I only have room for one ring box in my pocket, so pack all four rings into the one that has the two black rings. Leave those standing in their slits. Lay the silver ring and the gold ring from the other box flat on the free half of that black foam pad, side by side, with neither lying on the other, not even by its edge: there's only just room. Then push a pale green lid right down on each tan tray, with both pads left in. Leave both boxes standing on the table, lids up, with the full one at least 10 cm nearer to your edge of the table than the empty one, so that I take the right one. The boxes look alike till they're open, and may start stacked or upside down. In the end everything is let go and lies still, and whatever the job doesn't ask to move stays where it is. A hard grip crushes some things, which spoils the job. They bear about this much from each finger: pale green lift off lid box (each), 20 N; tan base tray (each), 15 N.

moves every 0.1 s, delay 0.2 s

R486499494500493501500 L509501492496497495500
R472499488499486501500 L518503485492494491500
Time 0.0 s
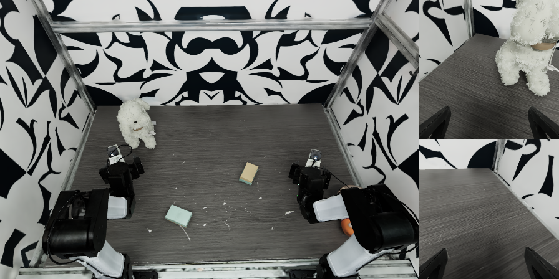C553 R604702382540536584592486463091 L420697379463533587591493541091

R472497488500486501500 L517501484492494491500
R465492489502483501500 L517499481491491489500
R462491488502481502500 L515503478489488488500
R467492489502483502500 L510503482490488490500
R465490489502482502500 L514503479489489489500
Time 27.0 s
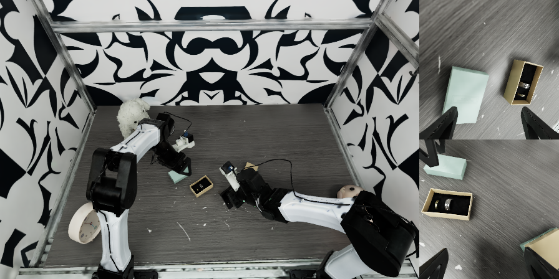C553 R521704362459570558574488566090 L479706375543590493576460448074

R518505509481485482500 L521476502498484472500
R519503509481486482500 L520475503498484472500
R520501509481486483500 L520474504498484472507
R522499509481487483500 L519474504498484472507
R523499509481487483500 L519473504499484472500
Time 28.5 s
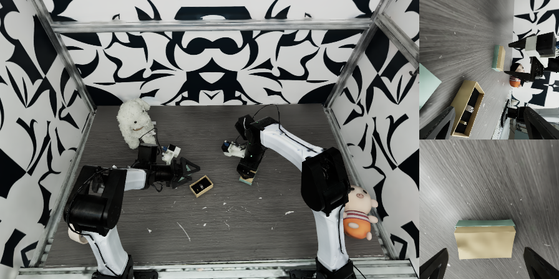C553 R541712378500600505542496591090 L489704369590536524536407506080

R499492500 L512470505505492480500
R499493500 L510479500503493483500
R499495500 L509480500502491482510
R499496500 L507475502503489481510
R499496501 L506476502504489483505
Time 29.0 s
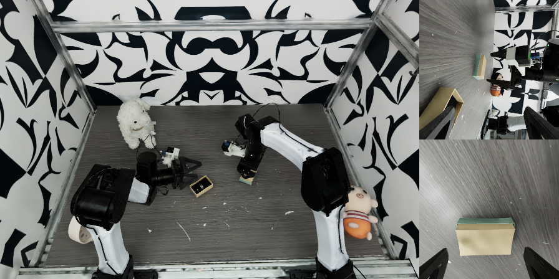C553 R541711378500600504542496591090 L492700370592520533518402510083

R499497501 L503478501505492487500
R499497501 L501478502507495491500
R498497500 L499481501507497494500
R498497500 L500487499505498497500
R499497500 L500491498504499498500
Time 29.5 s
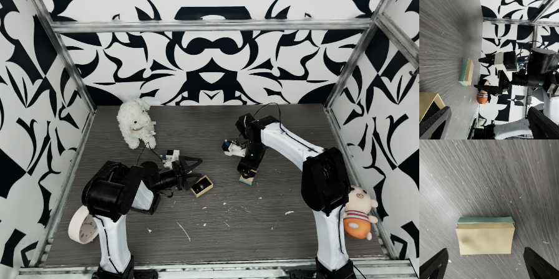C553 R541711378500600504542496591090 L494696371591508541503401511090

R499497500 L501493498504500498500
R499497500 L501493498504500499500
R500497500 L501496499
R500497500
R500498500
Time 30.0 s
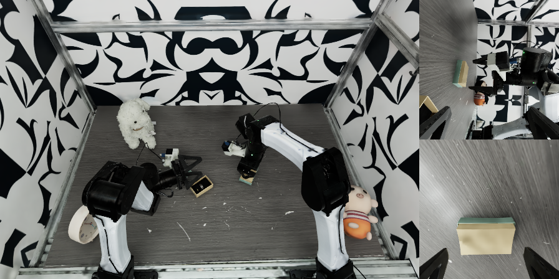C553 R541710378500600504542497591090 L494694370590505543501400508090

hold
hold
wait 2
R502507498498501499500
R503512497497501499500
R504516496496501498500
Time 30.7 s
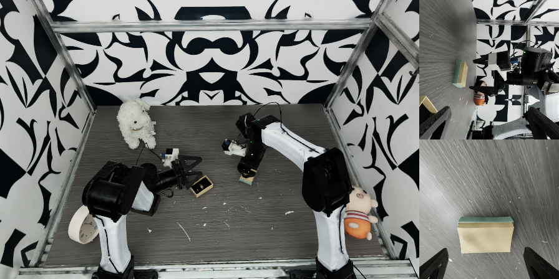C553 R541709378499600505542496591090 L494694370590504543501400507090

R505516496496502498500
R505519496495502498500
R505522495495501497500
R505524495495501497500
R504527495494501497500
R504529496494501497500
R503529497494501497500
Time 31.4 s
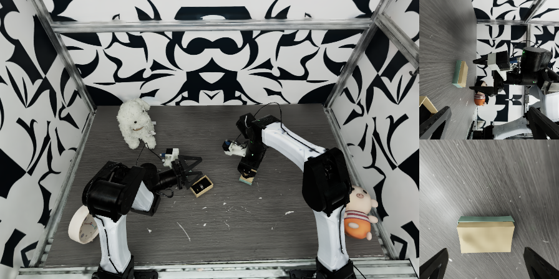C553 R541710378499600504542497591090 L494694370590504543501400507090

R503528497494501497500
R503525497495501497500
R503522498496501498495
R503520498496501498495
R503520498496501498495
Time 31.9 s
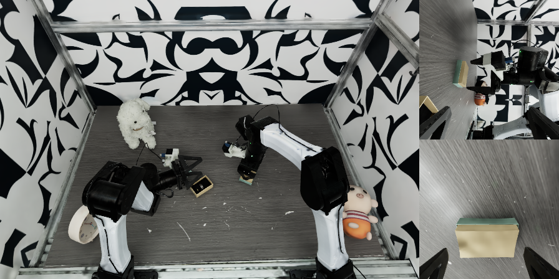C553 R541712378500600502542498591089 L494694370590505543501400508090

R503520497496501498495
R503518497496501498495
R502513497497501499495
R501505499499501499495
R500501500500501500495
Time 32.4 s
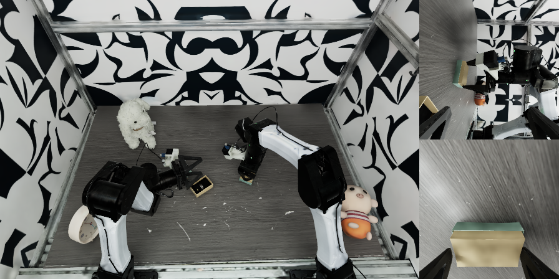C553 R542717377502600499542500591080 L494694370590505543501400508090

R500499500500500500495
hold
hold
hold
hold
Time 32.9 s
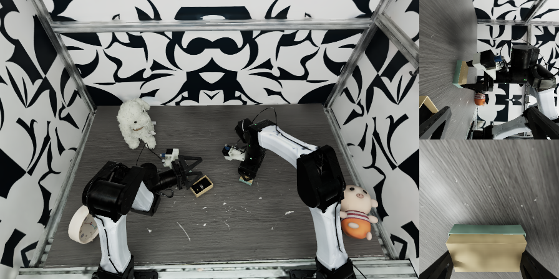C553 R542718377502600499543500590075 L494694370590505543501400508090

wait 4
R500486501
R500473501
R497465499501500503500
R494462496502499506500
R493469491503497512500
R491469491506496519500
R488471491508494524500
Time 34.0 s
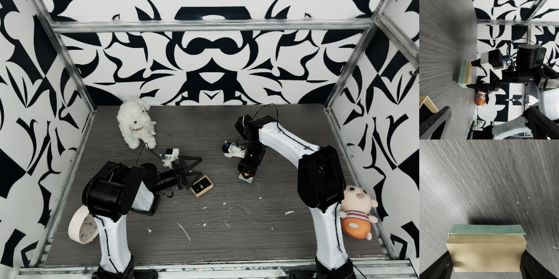C553 R541713377500600498543502590075 L494694370590505543501400508090

R483475494510493526500
R478478497511493528500
R475480497511492529500
R474479498512492529500
R474476500513492530500
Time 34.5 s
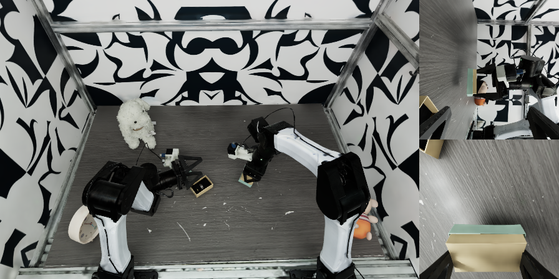C553 R539708369474596499538511592075 L494694370590505543501400508090

R473475500514492530500
R473474499514492531500
R474473499514492531500
R474471499514492531500
R474470499515492531500
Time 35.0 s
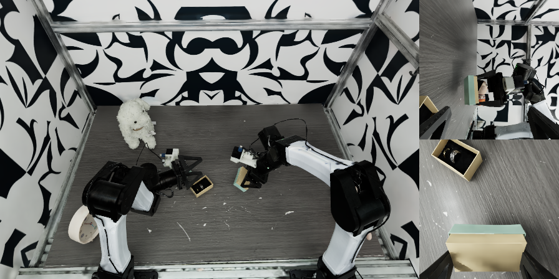C553 R533707365449586503530515594075 L494694370590505543501400508090

R474469498515492531500
R475469498515492531500
R476467498515492532500
R477466498515493532500
R477465497515493532500
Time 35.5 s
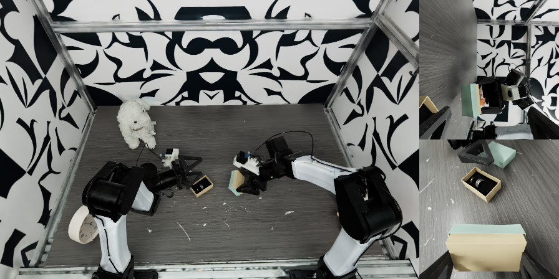C553 R527704361425566504520516597075 L494694370590505543501400508090

R478463497515493532500 L505499489500508500500
R478462497516493532500 L510499479500516500500
R483466500514494525500 L510499480500515500500
R485470499513494523500 L512499477500518499500
R486473498512494521500 L512499477500518499500
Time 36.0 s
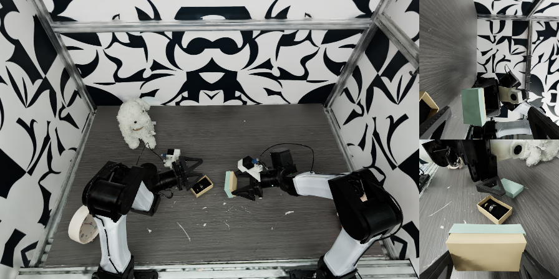C553 R521700357408539505511513598075 L496694368593505537502400508090

R488477495511494520500 L513499476500519499500
R490479496509495515500 L509498482501515500500
R491477495510495514500 L508497484501513500500
R491476495510496513500 L507497486501511500500
R492481493509496512500 L507498486500511500500
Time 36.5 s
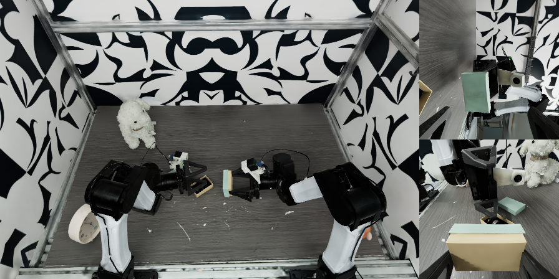C553 R519695357402518504506509599075 L500694361598504519503400508090

R492485492508496510500 L507499487500511500500
R493484493508497510500 L506499488500510500500
R493483493508497510500 L506500488500510500500
R494485493507497509500 L505500489500509500500
R495486494507498507500 L504500492500507500500
